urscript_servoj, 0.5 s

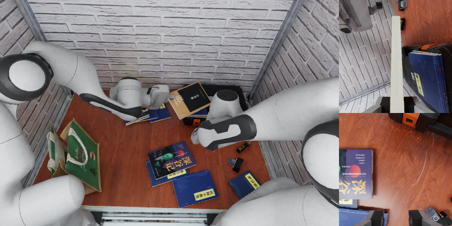R joints 30 -16 -22 -166 -13 151 42, 334 -241 159, 0 0 -100, 39 -92 0, 26. L joints 25 37 -53 -120 -98 141 -52, 531 -59 211, 19 -96 -21, 27 26 -93, 12. Camera -115 -40 891, 63 -1 -78, 1 -100 3
servoj([0.5233, -0.2754, -0.3904, -2.9051, -0.2197, 2.6340, 0.7253]) # right
rq_move(170) # right
servoj([0.4420, 0.6513, -0.9285, -2.1025, -1.7183, 2.4672, -0.9153]) # left
rq_move(215) # left

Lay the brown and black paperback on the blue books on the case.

servoj([0.5233, -0.2754, -0.3904, -2.9051, -0.2211, 2.6336, 0.7260]) # right
rq_move(171) # right
servoj([0.4017, 0.7191, -0.9470, -2.0783, -1.9492, 2.5680, -1.1150]) # left
rq_move(255) # left
